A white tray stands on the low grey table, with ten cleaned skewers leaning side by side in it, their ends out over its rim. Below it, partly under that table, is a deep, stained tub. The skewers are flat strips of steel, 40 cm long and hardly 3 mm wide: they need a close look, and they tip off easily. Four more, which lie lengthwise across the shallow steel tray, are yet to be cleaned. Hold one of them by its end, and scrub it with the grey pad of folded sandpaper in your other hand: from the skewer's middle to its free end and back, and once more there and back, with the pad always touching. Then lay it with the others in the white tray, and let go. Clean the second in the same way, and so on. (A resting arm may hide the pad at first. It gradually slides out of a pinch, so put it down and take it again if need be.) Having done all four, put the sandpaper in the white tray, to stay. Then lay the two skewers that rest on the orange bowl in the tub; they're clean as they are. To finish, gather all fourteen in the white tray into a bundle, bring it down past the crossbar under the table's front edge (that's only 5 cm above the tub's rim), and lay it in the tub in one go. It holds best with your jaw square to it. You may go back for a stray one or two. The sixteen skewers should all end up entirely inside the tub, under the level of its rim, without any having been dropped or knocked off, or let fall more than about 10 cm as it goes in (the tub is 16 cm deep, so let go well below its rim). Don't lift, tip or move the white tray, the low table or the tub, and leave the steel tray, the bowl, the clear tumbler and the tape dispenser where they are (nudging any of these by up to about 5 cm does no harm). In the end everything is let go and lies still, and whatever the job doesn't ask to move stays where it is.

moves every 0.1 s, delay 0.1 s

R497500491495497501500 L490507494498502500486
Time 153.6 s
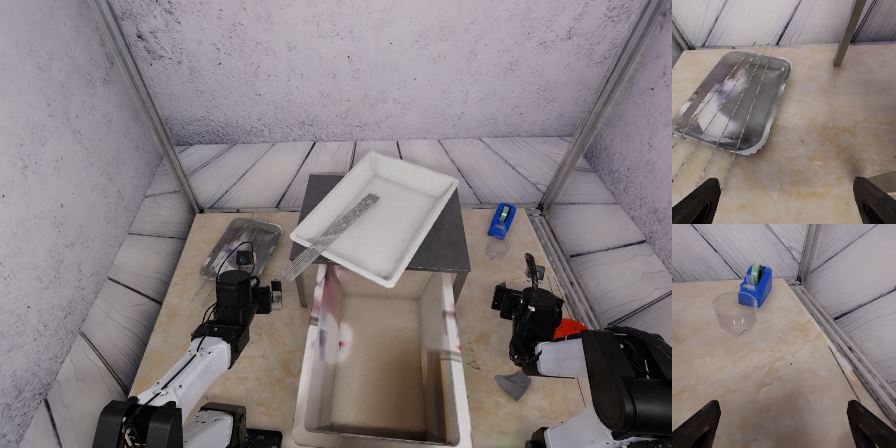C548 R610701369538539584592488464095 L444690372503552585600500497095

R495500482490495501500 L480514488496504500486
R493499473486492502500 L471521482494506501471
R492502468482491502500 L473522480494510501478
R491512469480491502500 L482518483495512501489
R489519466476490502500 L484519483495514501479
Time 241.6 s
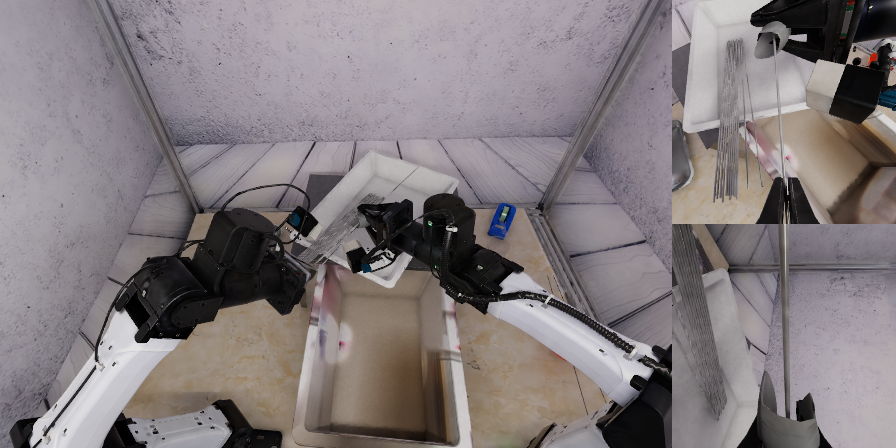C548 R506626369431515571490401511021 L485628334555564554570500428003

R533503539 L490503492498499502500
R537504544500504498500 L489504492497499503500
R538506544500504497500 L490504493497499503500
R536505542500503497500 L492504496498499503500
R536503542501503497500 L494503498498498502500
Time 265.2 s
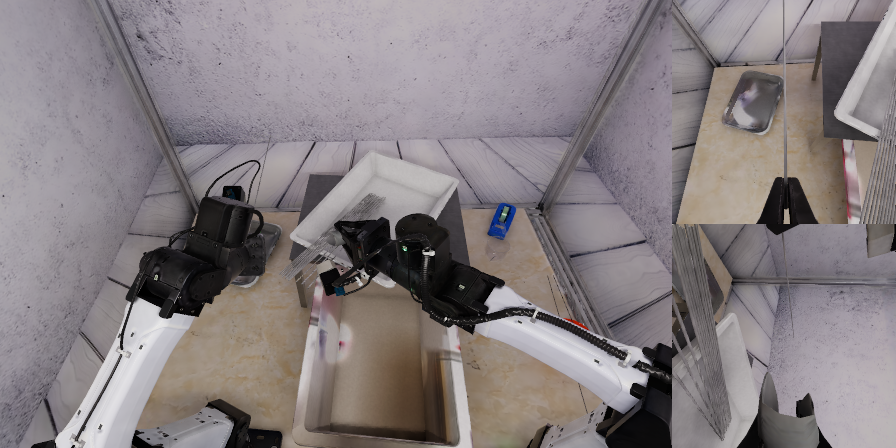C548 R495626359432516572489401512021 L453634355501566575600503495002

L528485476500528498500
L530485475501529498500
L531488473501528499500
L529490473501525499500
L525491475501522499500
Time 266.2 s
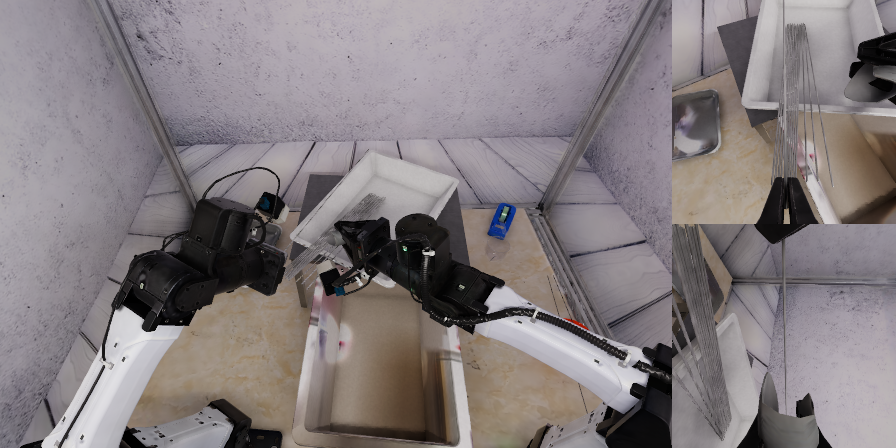C548 R495626359432516572489401512021 L471630344538567563586499450002

L505492486503507500500
L504492487503506499500
L504492487503506499500
L503493488503506499500
L501494490502504500500
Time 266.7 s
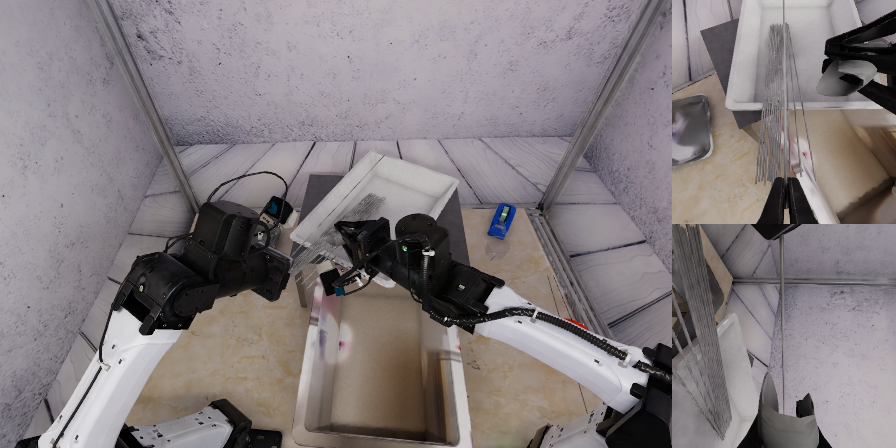C548 R495626359432516572488401512021 L474630341543567561583498444002

L500494492502503500500
L498494493502502500500
L497494494
L497494495
L497494495
L497494495
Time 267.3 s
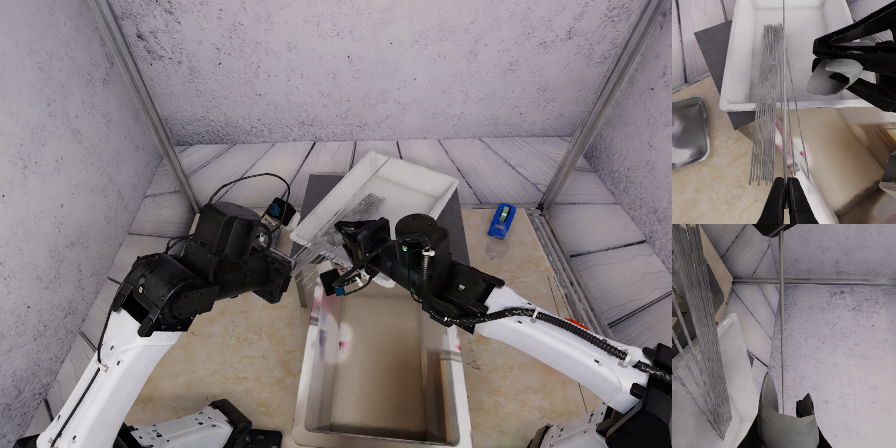C548 R495626359432517572488401512021 L475629340544567560581498442002

L497496496
L498497497
hold
hold
hold
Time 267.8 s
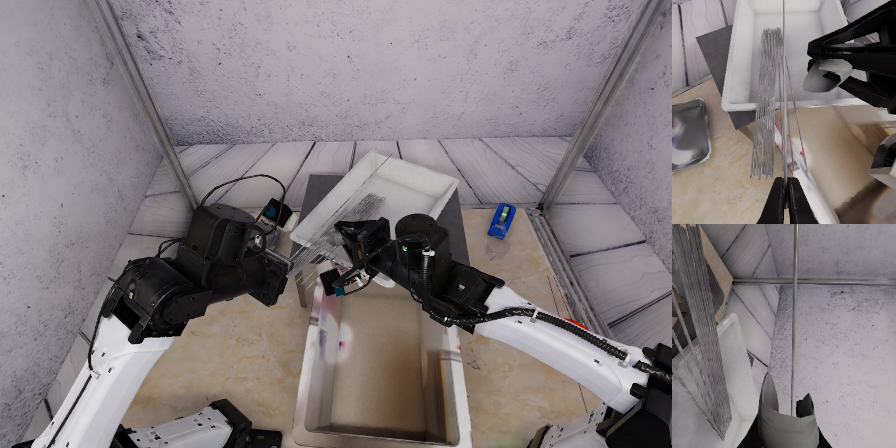C548 R495626359432517572488401512021 L475628338545566561581499441002

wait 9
R503500503 L504500498500502500500
R505500506 L507500495500504500500
R505499506 L511500492500507500500
R504499504 L512500490500508500500
R503499503 L513500489500508500500
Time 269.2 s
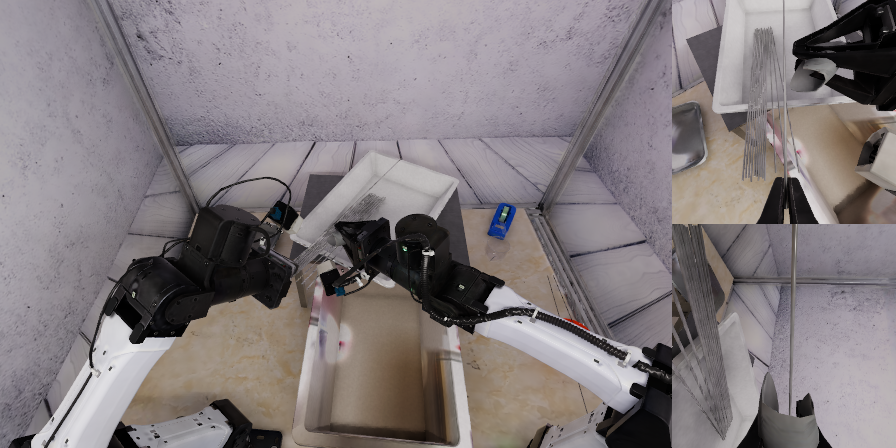C548 R495627359432517572488401512021 L477628337547566558578499437002

R503499503 L514500488500508500500
R504499504 L512500489500507500500
R505499505 L509500491500506500500
R507497507 L507500493499504499500
R510497511 L506500494499504499500
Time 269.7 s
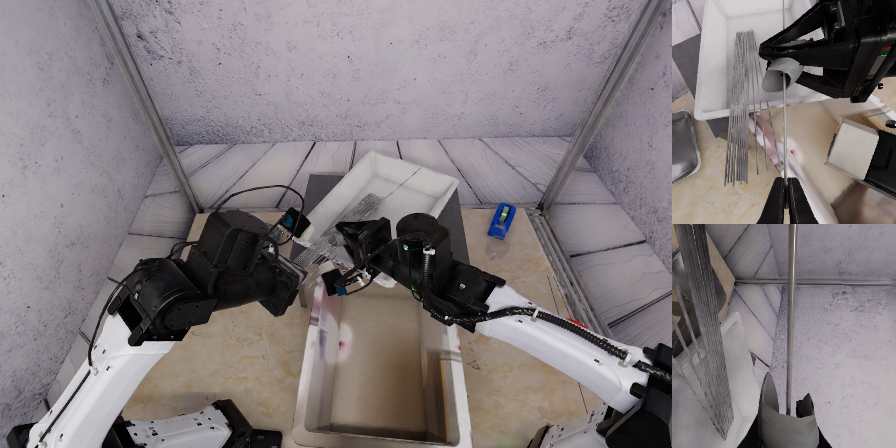C548 R495627359431518571488402513021 L481628334551566555573501431002

R515497516 L506500494499504498500
R520498521 L505501494498504498500
R528498530502503500500 L504501493498504498500
R534498536502503500500 L504501493498504499500
R528498531 L504501493498504499500
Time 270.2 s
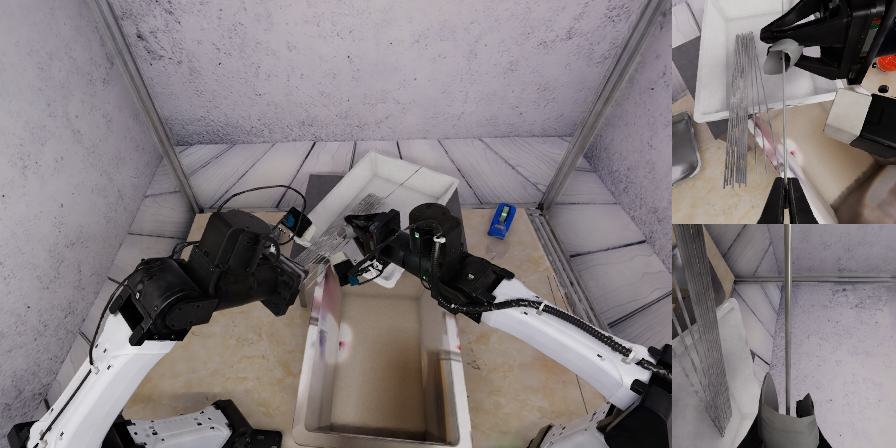C548 R501627364431517570489402513021 L481628334551565555573501431002

R527498531 L503501494498503499500
R527498532 L503502495498503499500
R531498538 L502502495
R533498543 L501502496
R532499544 L500502497
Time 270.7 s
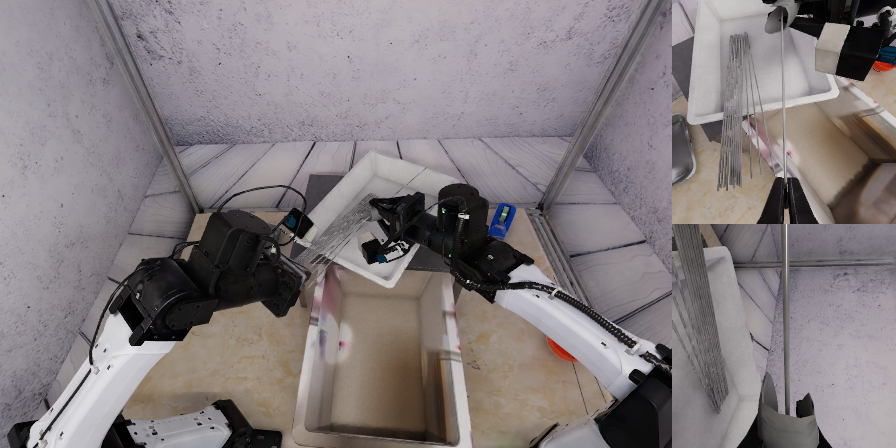C548 R513626375431517570489401513021 L482628333553565554571500430002

R530499542 L500502497
R531500541 L500502498
R531500541 L499502498
R531501541 L500502498
R526501535 L500502499
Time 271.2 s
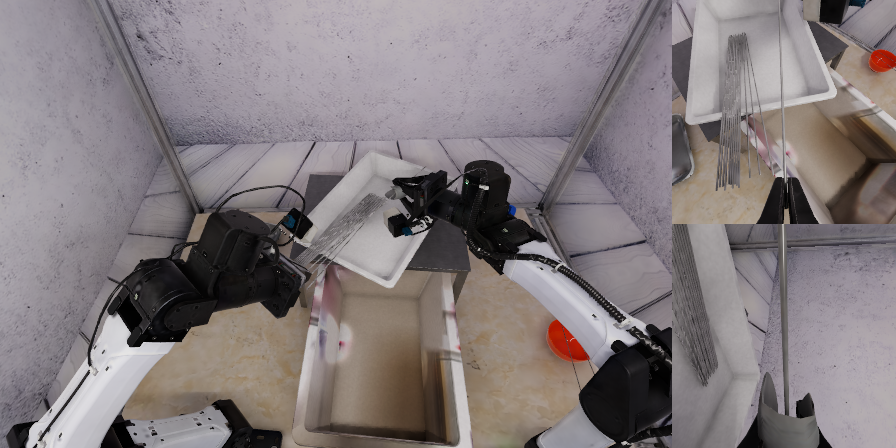C548 R526626389431516571490401513021 L482628332554565553571499429002

R522502530 L500503499
R509502516 L500503500
R499501506 L500502500
R486501492 L500502501
R477501482 L500502501
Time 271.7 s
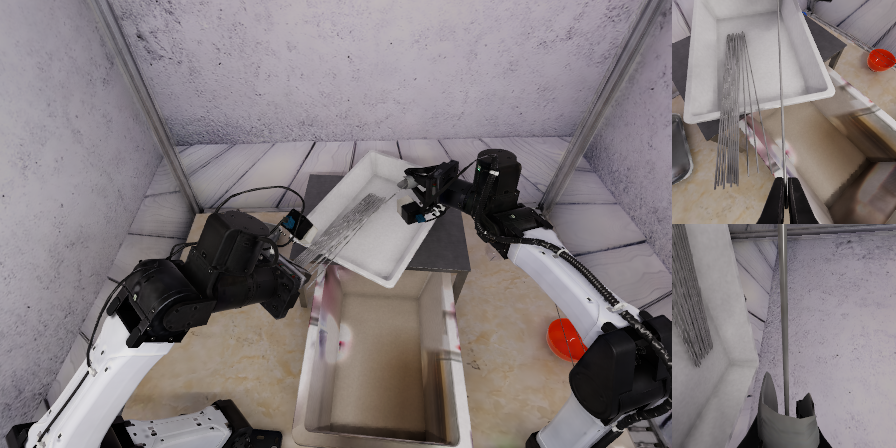C548 R532626395431516571490401513021 L482628332554565553570499429002

R474500477 L500502501
R468493470 L502499504
R465488467503499502500 L505497506
R465489466503498502500 L505495506503500498500
R465491467502499503500 L504495505503500498500
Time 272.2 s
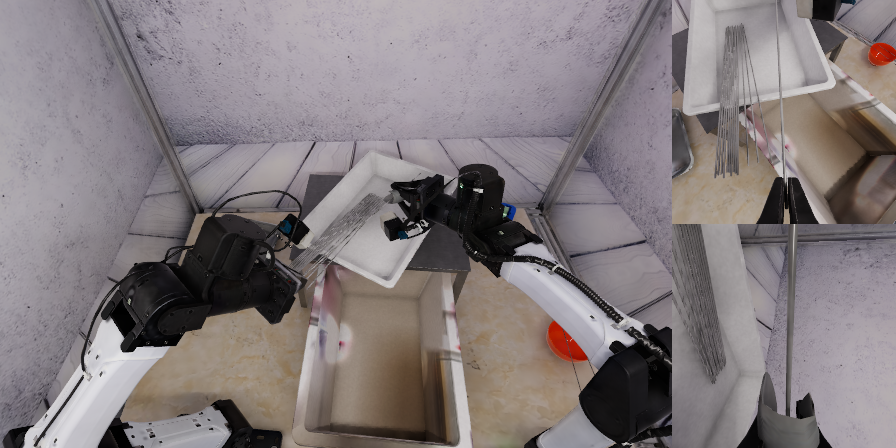C548 R523629386434519572487402514021 L481629330553567552570499429002

R465491467502499503500 L504495505503500498500
R465492468502499503500 L503495504503500498500
R464491467502499503500 L503494504503500498500
R463492466502499503500 L503495504
R466494470501498503500 L502495503
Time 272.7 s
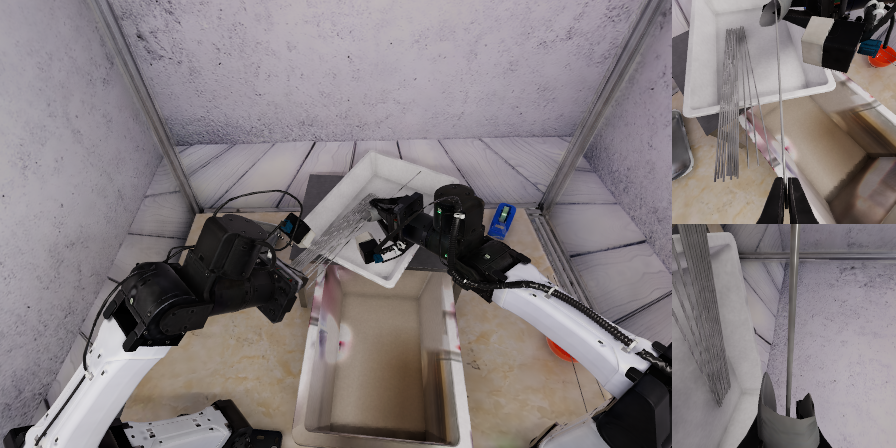C548 R511628373434519573486402513021 L481629331554566552570499429002

R472495476501498503500 L502496502
R476497482500498503500 L501497501
R486498491500498503500 L501497501
R492498498500497503500 L501498501
R504499510500496503500 L501498501
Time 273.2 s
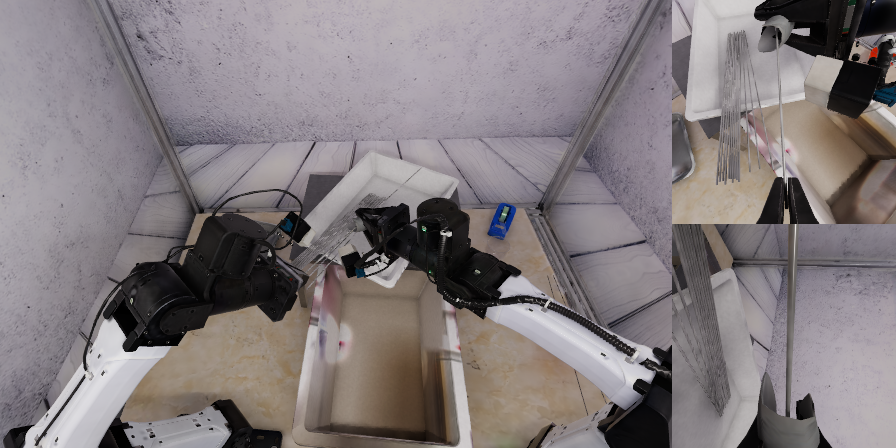C548 R505626367436518574486402512021 L481628331554565553570500429002

R514499521500496503500
R516500524499495503500
R522503531 L497501497
R525503535 L493503494497499502500
R527504540 L491504493497498502500
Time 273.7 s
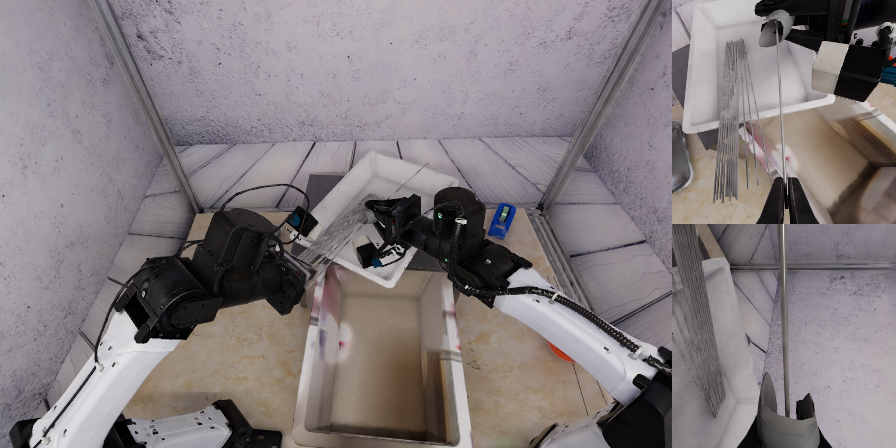C548 R511625372431516570489401512021 L484627334556564554569500428002

R530504543 L492503493497499502500
R531504543 L492503494497499502507
R530503541 L493503495498499502500
R531502541 L495502497
R531502541 L497503498
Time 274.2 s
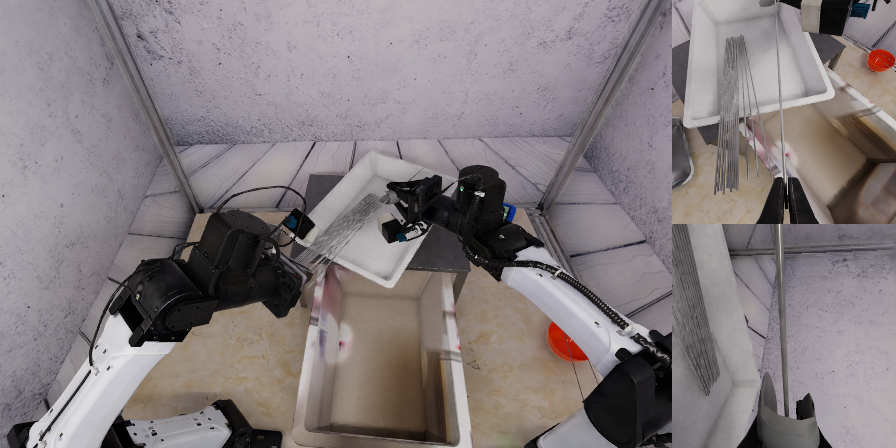C548 R523626385431516570491401513021 L483628332555565553570500428003

R527503536 L499503500
R521503528 L500503501
R514502521 L500503502
R503500510 L501502503
R495499502 L501501503
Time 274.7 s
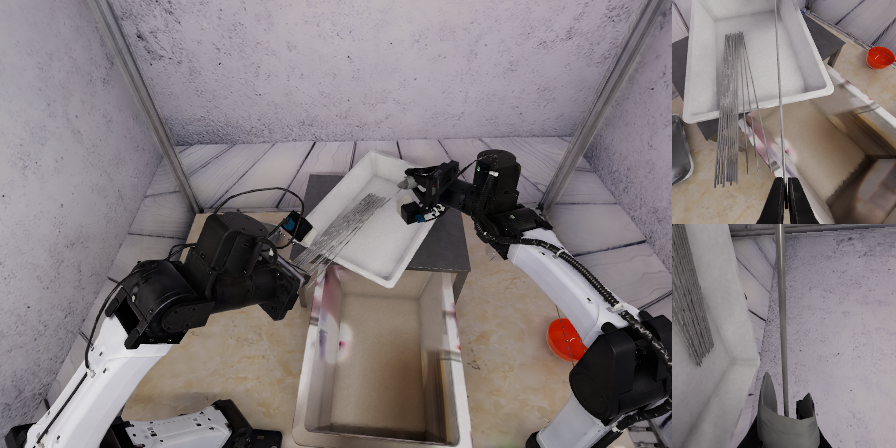C548 R532626395432516571491401513021 L482628331555565552570499428003

R484499490 L501501503
R476499480 L501501503
R472499475 L501500502
R468492469 L502497503
R468489467503500501500 L503496504
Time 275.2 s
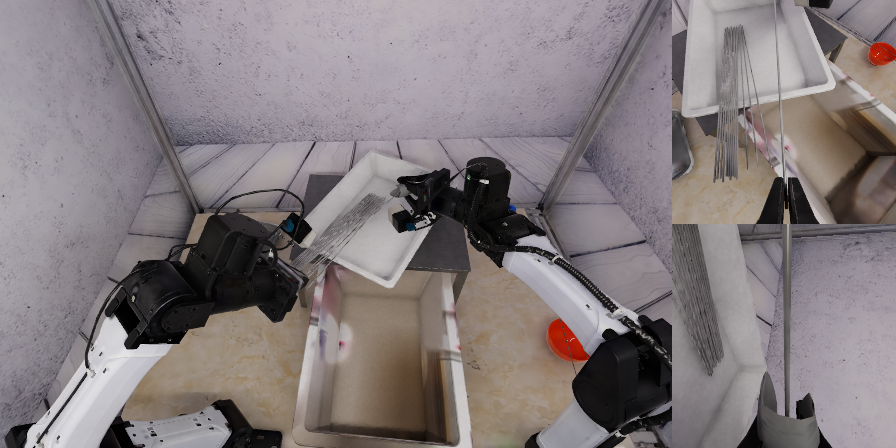C548 R527629391433519571488402515021 L481629331553567552570499429003

R468490468503500502500 L503496504
R468491468503500502500 L502496503
R468491469502501502500 L502496503
R471492472502501503500 L502497503
R469493471501501503500 L502497503
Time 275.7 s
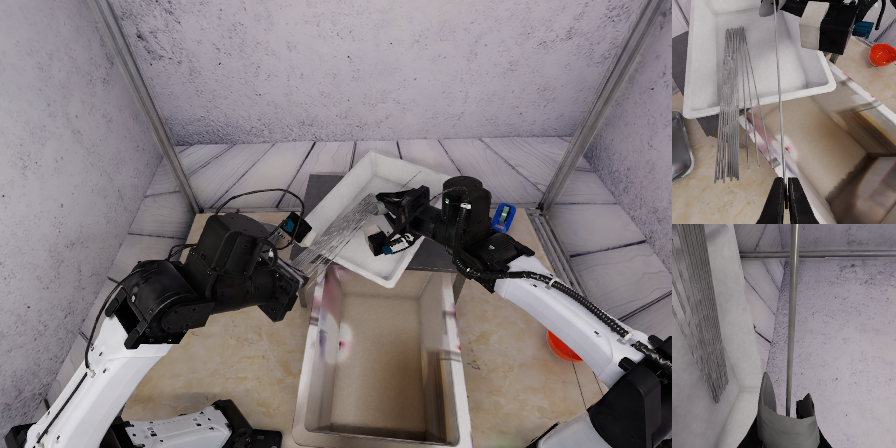C548 R514628378433519571487402513021 L481629331553567552570499429003

R469494470501501503500 L502498502
R476495478 L502498501
R479496481 L500498502501499499500
R480497482 L499499503
R479498481 L497500505500497499500
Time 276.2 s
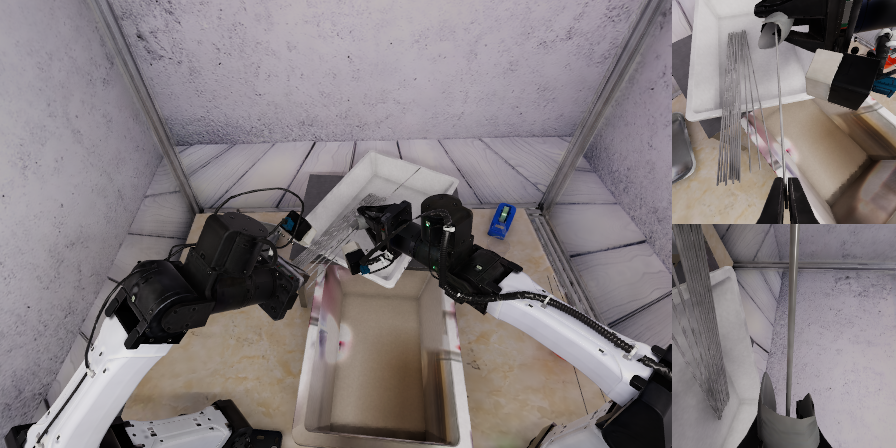C548 R505627368434518573487402512021 L481628332553566553571500429003

R478498481 L495500507500496499500
R481498484 L493500509500495500500
R484499488 L491501510499494500500
R489499492 L488502511499492500500
R493499496 L486502510499491500500
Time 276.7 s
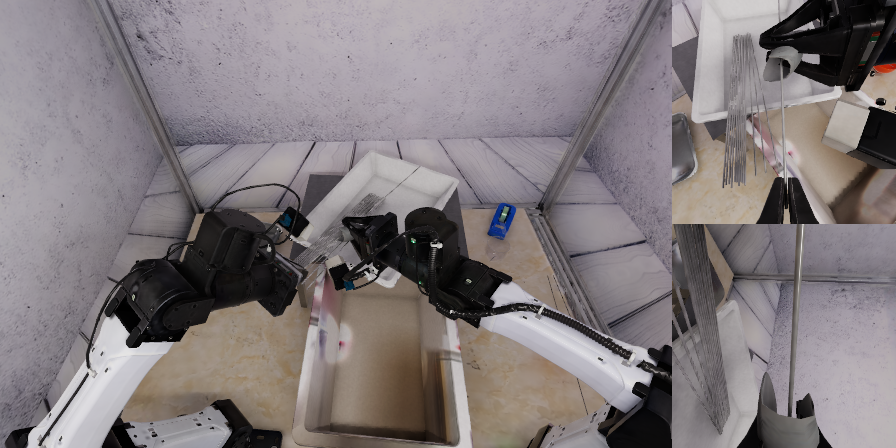C548 R498626361432517571487401511021 L481627334553565555572499431002

R496499499 L485504509499491501500
R497499501 L486505505498492502500
R497499501 L485506505497492502500
R497499501 L484507505497492502500
R497499501 L482507506497491502500
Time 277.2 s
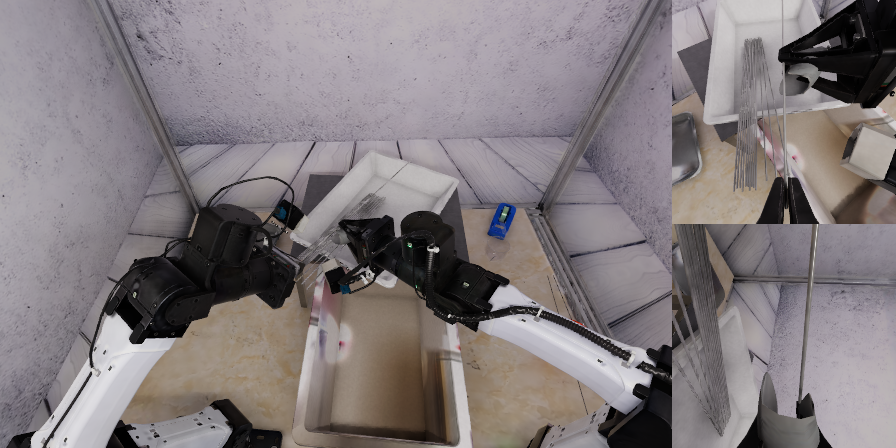C548 R497626360432517571487401511021 L479627337552563558575499434002

R498499501 L484507505498491503500
R498499501 L486507503498493503500
R498500502 L488507502497494503500
R498500502 L488507501497494503500
R498500501 L488507501497494503500
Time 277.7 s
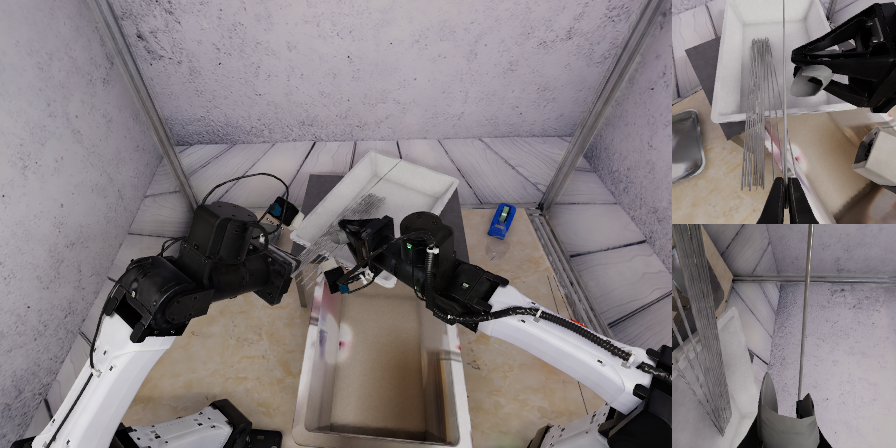C548 R497626360432516572488401512021 L478626338550563559577499436002

R498501501 L488507500497494503500
R498501501 L489507500497495503500
L491507499497496503500
L493506498498497502500
L496503498
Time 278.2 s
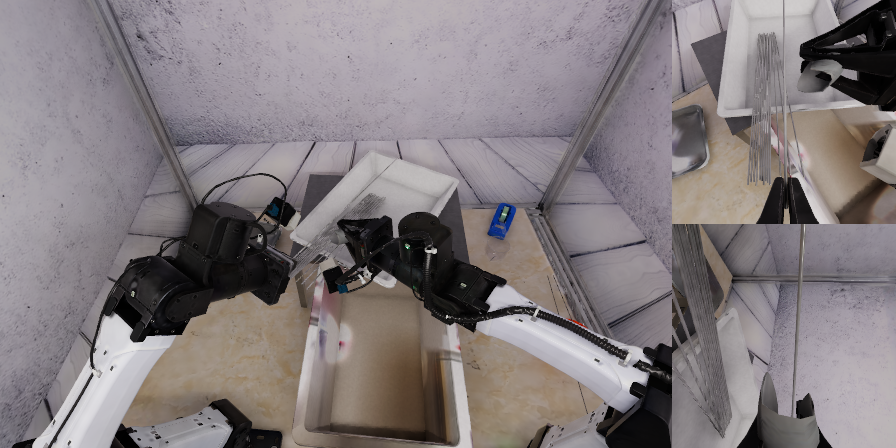C548 R496627360432516572489401512021 L476627339547565560579499439002

L498502499
hold
hold
hold
hold
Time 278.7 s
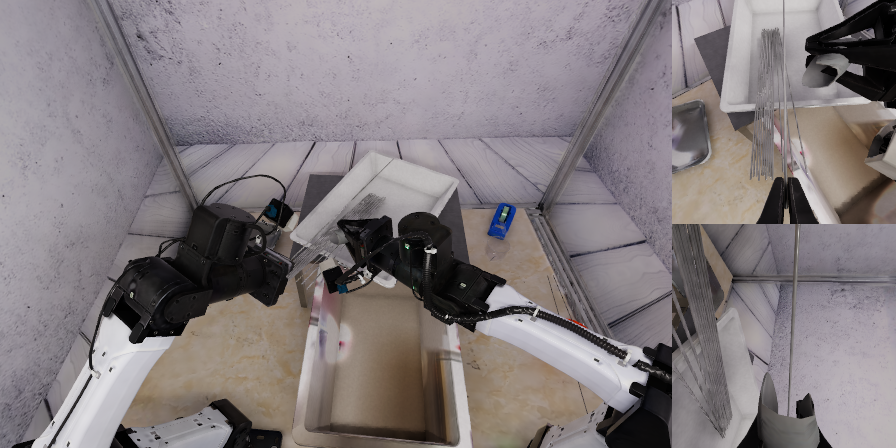C548 R496627360432516572489401512021 L475628338546566560580499440002

hold
hold
hold
hold
hold
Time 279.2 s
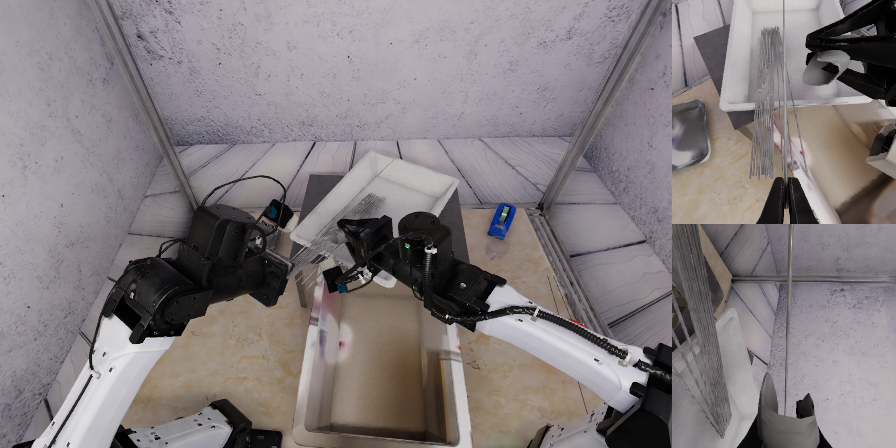C548 R496626360432516572489401512021 L475628338545566560580499440002

hold
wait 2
R513501501 L508506499497497501500
R526501502 L516514498495494503500
R524501500 L523523498492491505500
R519500498 L519527501491487507500
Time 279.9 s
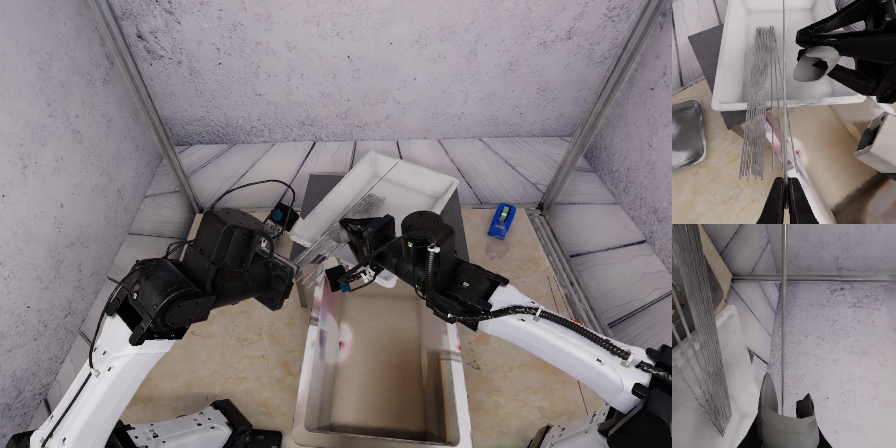C548 R499626361433516572489401512021 L478629336546567559580498440002

R508501495 L514528504491485507500
R503506496499497498500 L505525504493487506500
R503507496499498498500 L499521502495489504500
R503507496 L495515501497492503500
R504507497 L497513500498495503500
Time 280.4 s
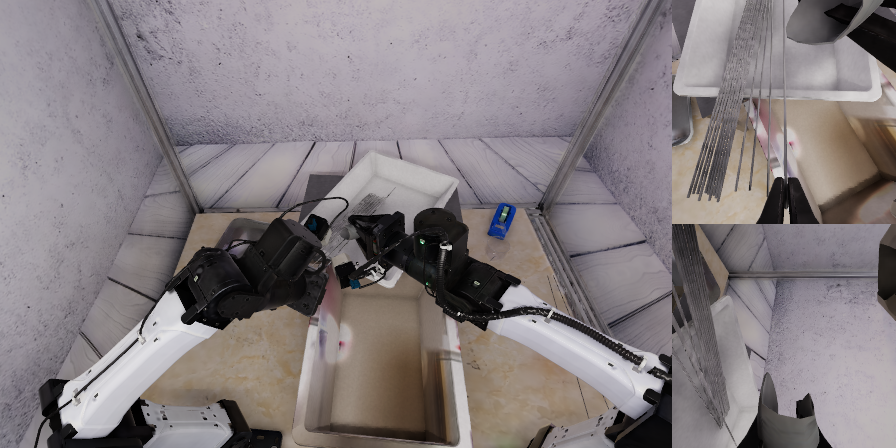C548 R501625361432515572490401511021 L486640337534576555586499449002

R504503498 L497511500499496503500
R503500500 L498510501499497502500
R502500500 L498509501
L499508501
L499506501
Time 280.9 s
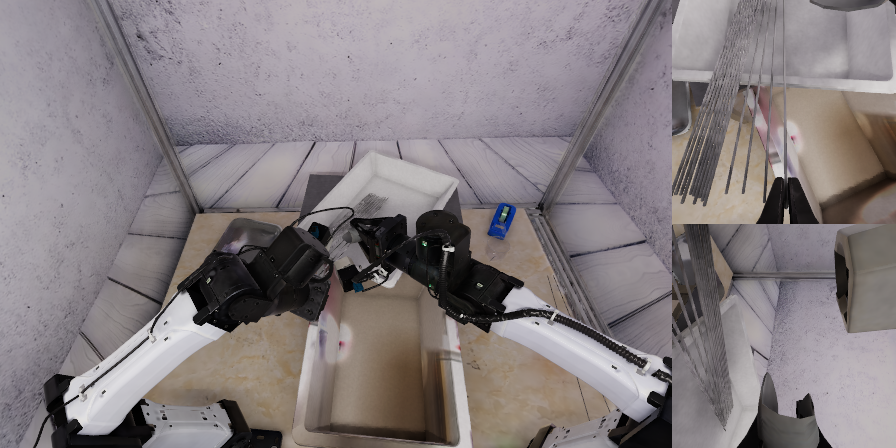C548 R502626360432516572489401512021 L485645337530579554588499452002

L499501502
L498499501
L499498501
L498498501
L498498501
L498498501
L499498501
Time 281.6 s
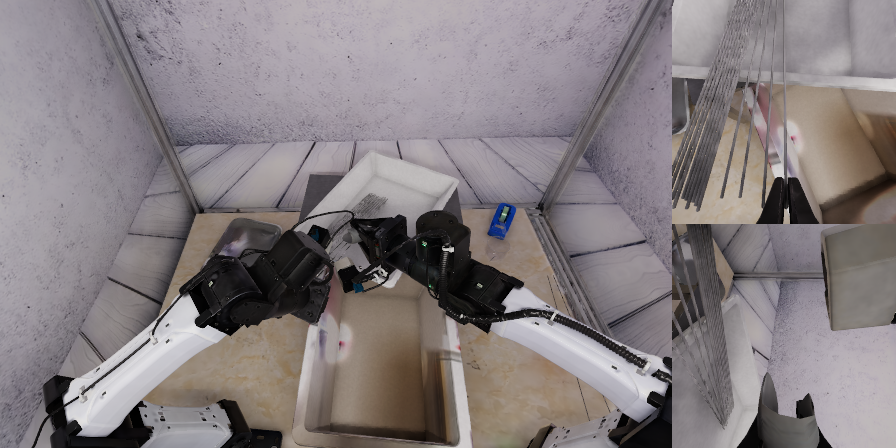C548 R502626360432516572489401512021 L485646337530578554588499452002

hold
hold
hold
hold
hold
